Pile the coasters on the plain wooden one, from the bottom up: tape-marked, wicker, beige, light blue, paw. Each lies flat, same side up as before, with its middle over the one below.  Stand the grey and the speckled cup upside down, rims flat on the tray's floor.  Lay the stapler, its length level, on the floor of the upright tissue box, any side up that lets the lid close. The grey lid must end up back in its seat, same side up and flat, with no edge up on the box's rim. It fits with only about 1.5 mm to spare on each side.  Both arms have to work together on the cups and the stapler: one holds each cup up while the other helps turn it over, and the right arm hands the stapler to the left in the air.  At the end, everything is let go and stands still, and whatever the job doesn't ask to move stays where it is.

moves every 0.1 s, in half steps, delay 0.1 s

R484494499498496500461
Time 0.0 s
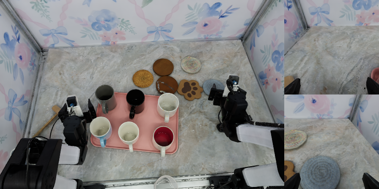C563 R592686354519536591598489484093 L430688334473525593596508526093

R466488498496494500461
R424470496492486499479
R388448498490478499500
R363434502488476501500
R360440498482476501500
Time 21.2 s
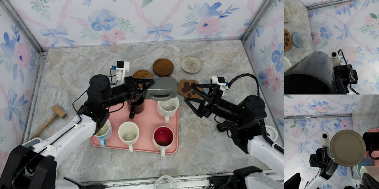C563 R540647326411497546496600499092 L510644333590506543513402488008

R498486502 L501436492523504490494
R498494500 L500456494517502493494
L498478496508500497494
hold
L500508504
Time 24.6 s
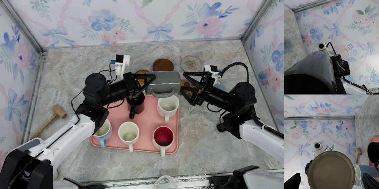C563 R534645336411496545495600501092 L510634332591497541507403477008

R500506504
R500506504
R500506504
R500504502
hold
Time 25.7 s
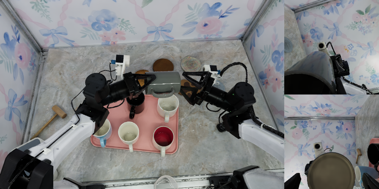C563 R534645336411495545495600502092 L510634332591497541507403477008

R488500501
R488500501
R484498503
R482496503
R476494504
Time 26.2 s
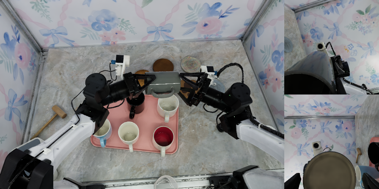C563 R531646335411496545496600501092 L510635332591497541507403477008

R472494504
R470496504
R470498504
R480498505
R485498507
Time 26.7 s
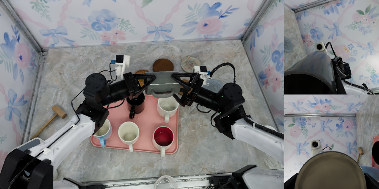C563 R524645335410495544496600502092 L510635332591497541507403477008

R495498508
R497500508
R500500506
hold
R500498502498500500460
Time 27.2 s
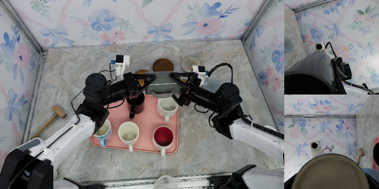C563 R523645335411495546496600502092 L510635332591497541507403477008

R500500502498500500460
R500500502498500500460
R500500502498500500460
R500500502498500500460
hold
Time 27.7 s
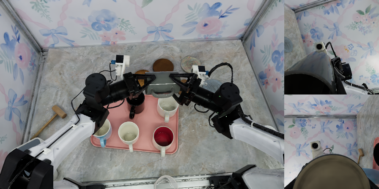C563 R523645335411495545496600502080 L510635332591497541507403477008

hold
hold
hold
L500500500502500500530
L500500500502500500530
L500502500500500500521
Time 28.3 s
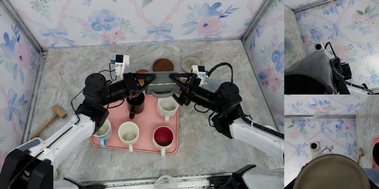C563 R523646336411497546497600500080 L510634332591496541507403476025

R502484498506500504490 L502508500
R502484498506500504490 L502508500
R502486498506500502490 L502508500
R500486498506500502490 L490506499
R500486498506500502490 L480506497
R500486498506500502490 L450506494
R502486498506500502490 L427504489
R498486498510498499490 L402510473493500508518
R494488498515496493490 L399514454491500511518
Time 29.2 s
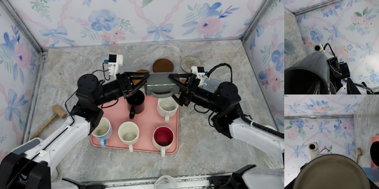C563 R523647336411498546497600498080 L503633333590495543507404474040

R480490497529488482490 L397536424486502523510
R468492496540482471490 L397560406478500530500
R448496494547476459490 L395582396471500536500
R435510489550472454490 L396598390465498538500
R425524486550470450490 L400610388459500537500
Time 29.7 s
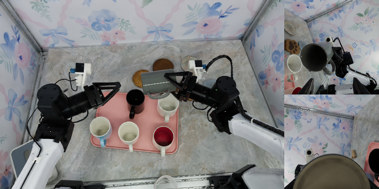C563 R517643337408502539511597522080 L477633319586508551526408470054

R421536486548470445490 L404610383455500535500
R415542486548472443490 L426588390460504527500
R413540486550472444490 L440564393466506520500
R413540488550474446490 L467546407471508510500
R414540492550476446490 L492532423474510500500
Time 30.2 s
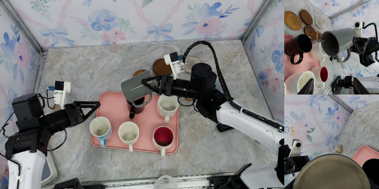C563 R499646334405520525531578554080 L460645309578531555547413483054

R416542494550476446490 L511518439477512492500
R418540492550476444490 L517506455481510487500
R422538492550476444490 L514498469483506485500
R428538491550476444490 L512494475485504485500
R436538491550474444490 L510494477485502485500
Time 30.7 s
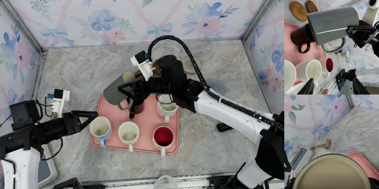C563 R480649334411540522540544580080 L461648303579535550548414483054

R444538492550474444490 L509494481485502485500
R456538493548474443490 L507496484485500489500
R467534492548476443490 L507500488489500491500
R479536490540478449490 L505502490490500495500
R489540491530482452490 L502502494494500498500
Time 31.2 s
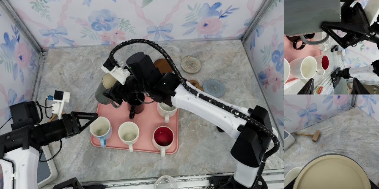C563 R468652334422558526534504594080 L462647301582533548543411487054

R500548494515486461490 L500502496
R506552496502492468490 L500502500
R508554495496494474490
R507550492492496477490
R503548492489496479490
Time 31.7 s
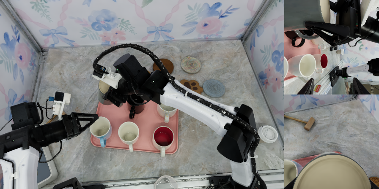C563 R467659335431568526530493595080 L462647301582533547543410489054

R501546490487496481490
R499550490485496481490
R501556488486496479490
R503562486484496477490
R505566484484496477490
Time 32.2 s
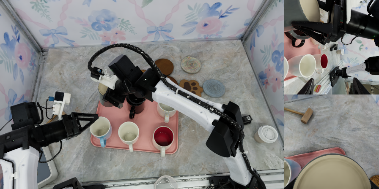C563 R465667337438575523529495596080 L462647301582533547543410489054

R505566482482496477490
R507566480482496477490
R507564480484496479490
R512562479484496479490
R514552477485496481490
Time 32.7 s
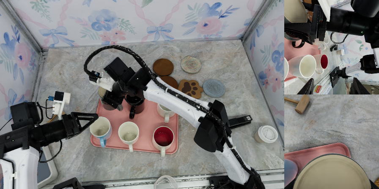C563 R464676338444581519529497596080 L462647301582533547543410488054

R512542477487496483490
R512528475489496487490
R512520477489496489490
R512516477491496489490
R512514477491496489490
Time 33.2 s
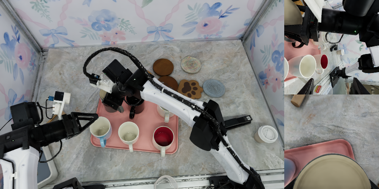C563 R464680338447583517529498596080 L462647301582533547543410488054

R512518477491496489490
R512520477491496489490
R512520477491496491490
R509516483492496493490
R507508488494498496490
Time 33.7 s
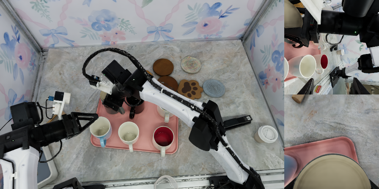C563 R465682336450585515528499596080 L462647301582533547543410488054

R502504494
R500502496
hold
R498496500
R498496500
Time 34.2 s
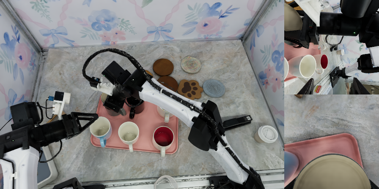C563 R466683335452587513527501596080 L462647301582533547543410488054

R498496502
R498496502
R498496502
hold
hold
hold
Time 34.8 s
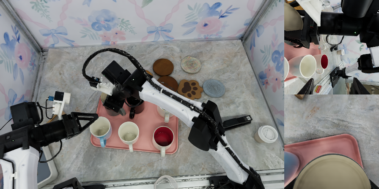C563 R466682335451586513527501596080 L462647301582533547543410489054

hold
R500502500
R500506500
R500512502
R500516502
R502522504
R502530504
R502534502
R502532502
R502528502
R502528502
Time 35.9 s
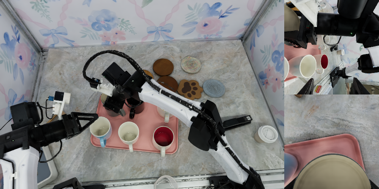C563 R465685335451586513527501596080 L462647301582533547543410489054

R504528502
R502522502
R502518502
R502518500
R506518500
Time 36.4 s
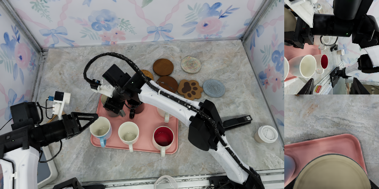C563 R465687335450586513527501596080 L462647301582533547543410489054

R508518499
R508518499
R508518497
R510518497
R510518495
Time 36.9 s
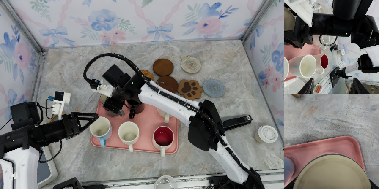C563 R464688336449585514527500596080 L462647301582533547543410489054

R513516493496500496490
R513516491496500494490
R513516493494500494490
R513516493494500494490
R513516493494500494490
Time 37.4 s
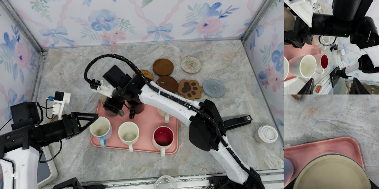C563 R464688336448584514526500597080 L462647301582533547543410489054

R511516493494500494490
R511514493494500494490
R511514493494500494490
R511514493494500494490
R511514493494500494490
R511514493496502494490
R508512495
R508512495
R508512495
R508512495
R508512495
R506512494
R508512495496502496514
R508512497496502496514
R508510497496502496513
R479478514509498511500
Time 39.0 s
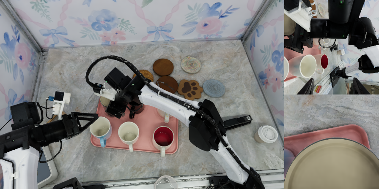C563 R468692333455589510527503596092 L462647301582533547543410489054

R477476518509500513500
R477476518509500513500
R481470517509500513500
R483464513511498513500
R493446508511498513500
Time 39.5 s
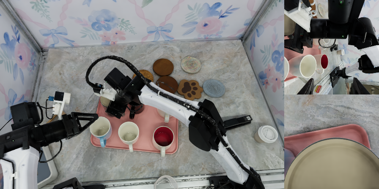C563 R468692333454588510527504596092 L462647301582533547543410489054

R502430502511498515500
R514406497511500519500
R525388492508502523500
R538374497500510534500
R548368504491516545500
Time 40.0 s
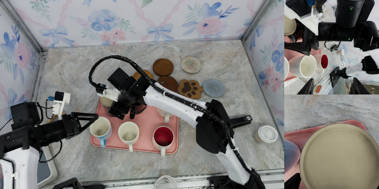C563 R473686329452587509529506596092 L462647301582533547543410489054

R564372509478524557500
R570374509471528564500
R570382505465530570500 L512506507497498508500
R566384501465530574500 L525514514495496514500
R562390499464528576500 L556530534489490535500
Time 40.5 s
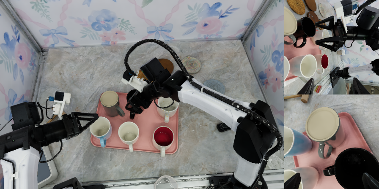C563 R492674330434575505544533583092 L463648301581535547544411490054

R562392497464528576500 L576540556488482551500
R564396499464526576500 L586548581485472567500
R568398499466526576500 L581554602487456573500
R570402499468526576500 L573546622492448578500
R574404497468526574500 L573540630500446580500
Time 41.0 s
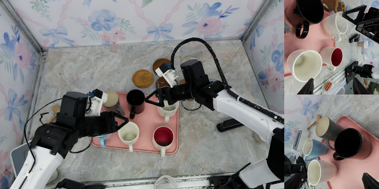C563 R510666329413549507545572553092 L485660303565569533573432498054

R576404498470526574500 L573534626504448579500
R580402498473526572500 L574526614506452579500
R583402496475526570500 L571530597500456576500
R587398496475526568500 L564536583496460578500
R587398494479524567500 L536528557497466564500
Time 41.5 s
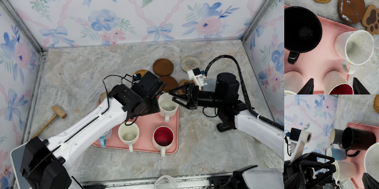C563 R529661329404518522521597514092 L509672323519592534596475515054

R587398492481524563500 L509518535498472554500
R567404489490518551500 L475502510499480538500
R549410486499512538500 L467488506504486524500
R523422486512506525500 L468488498505490516500
R511440487517502513500 L478488502505492512500
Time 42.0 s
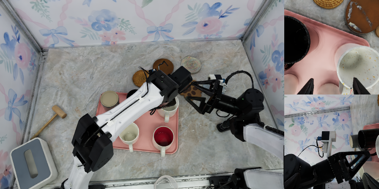C563 R544652330407494537489599489092 L515677329493595531597499526054

R505458488520502507500 L484488505505494508500
R505466490520502503500 L488488505508494507500
R505470492520502501500 L493490508508496505500
R505472492520504501500 L498490506506498502500
R504476494518504501500 L500492504
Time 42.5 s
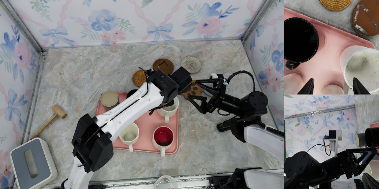C563 R544649329407491537487599490092 L513676329488594532596502528054

R504482496514502501500 L502494502
R502490500510502501500
R502496502
hold
R500504502
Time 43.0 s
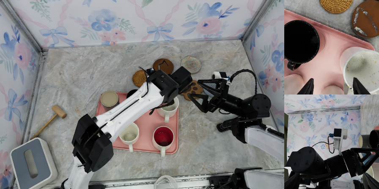C563 R545646328408488536486599498092 L513675329488593533596502528054

R500506504
R500506504
R500506504
R500506504
R500506504
R500504502
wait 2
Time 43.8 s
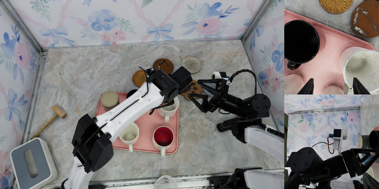C563 R545646329408488537486599498092 L513675329488593533596502528054

hold
L504502500
L508506503
L514514507
L521520512
L527530514
L529542516
L523540512
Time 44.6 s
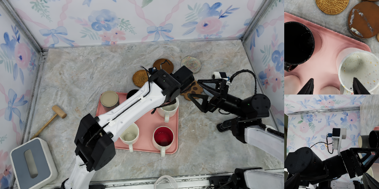C563 R545646329408488537486599497092 L516677331489593534596502528054

L517532511
L511520509
L510516507
L508516505
L506518504
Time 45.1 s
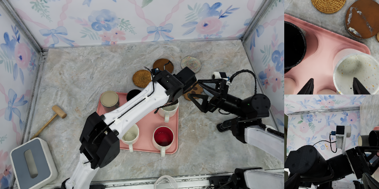C563 R545646329408488537486599497092 L517678332489593534596502527054

L506522504
L506526504
L504534502
L502540500
L500552498
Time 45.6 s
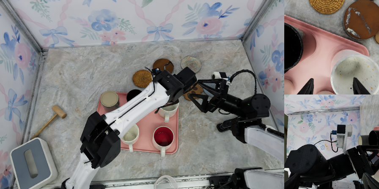C563 R545646329408488537486599497092 L518680333489593535596501527054

L498554498
L500552500
L500550500
L500544500
L500538500
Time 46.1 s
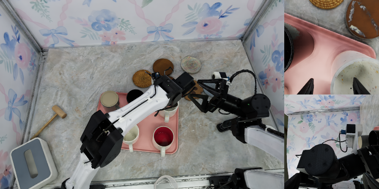C563 R545646329408488537486599497092 L518687332489593534596502527054

L498528500
L498524498
L494522496
L494522496
L492522493496498504460
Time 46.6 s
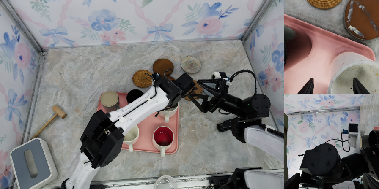C563 R545646329408488537486599497092 L519688333490593535596500527054

L492522493496498504460
L494520496496498504465
L496516498496500502485
L498510498498500502494
L498510500498500502494
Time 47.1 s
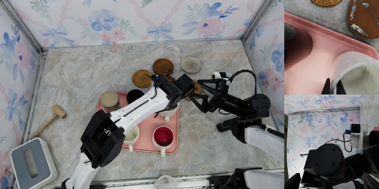C563 R545646329408488537486599497093 L518690332489593534596501528007

L498510500498500502494
L498510500
L498510500
L498510500
L498508500
L498510498
L498508498
L498510500
L498510500
L498500500
L498490498
L498466500
L498442498
L498418498
L496392498
L498378502503500490494
L500372506505500482494
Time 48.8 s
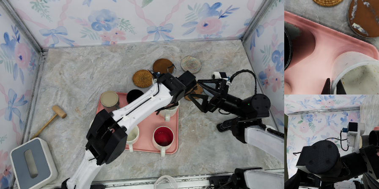C563 R545646329408488537486599497093 L519683332486594530596505528007

L499392512502500470494
L501410516499500460494
L502418526498500446494
L507410535501500434494
L517392537506500424494
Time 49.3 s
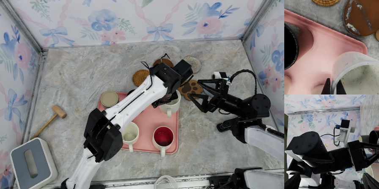C563 R545646329408488537486599498093 L518680334497598521595496531007

L531374540512502417494
L539366541514504413494
L539364539515504411494
L537362537515506411494
L536358535517506409494
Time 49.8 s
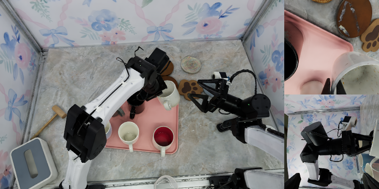C563 R545646329408488537486599498093 L516678339528595514586468540007

L534350533519504407494
L532340528519504405494
L528330524521504403494
L522324522523506403494
L511320511523506403494
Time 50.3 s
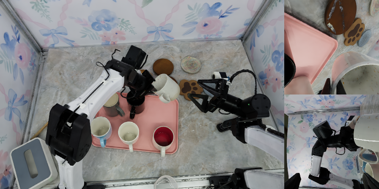C563 R545646329408488537486599498093 L513676342560579511566443550007

L500318504525508404494
L487322489529510410494
L477326480532512416494
L474336472535514428494
L470346466539516439494
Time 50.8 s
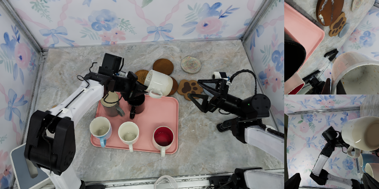C563 R545646329408488537486599498093 L505671341583554514536429560007

L480354470540518451494
L490364473541518461494
R496500502 L503370482541518467494
R492500501 L509376485538518471494
R480500501 L509380489538518475494
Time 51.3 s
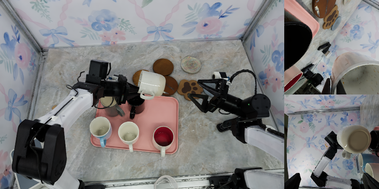C563 R545646329408488537486599497093 L500668337589543516526424559007

R470500500 L509382491538516475494
R462500499 L509384491538516477494
R462498503 L507384492538516477494
R459494509 L507392490534514478494
R459492513 L509408493529514482494
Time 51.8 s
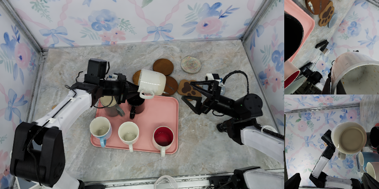C563 R538647327407489535486599495093 L500663337591538516524420555007

R454488523504506500500 L508434495523512486494
R449482532504506500500 L508464499513508491494
R459484535504506500500 L504490498504504496494
R470486530504506500500
R484490523504506500500 L500506502
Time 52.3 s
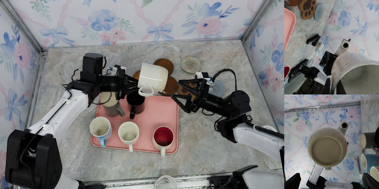C563 R529647329407489535487599495093 L501652336595529515520412544007

R491490517 L500506502
R495488514 L500506502
R495488512 L500506502
R495486510 L500506502
R495486510 L500506502
